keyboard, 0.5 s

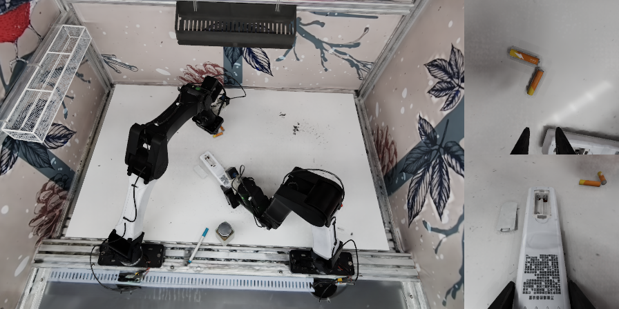R 2 933 400, -53 50 68, 79 0 62, 49. L -61 860 593, 17 97 14, 79 -6 -61, 25. Camera 945, 1 87 49, 100 -2 0

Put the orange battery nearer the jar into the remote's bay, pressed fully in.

R> x23 L> d5 f25 w20 i5 e18 l1 z4
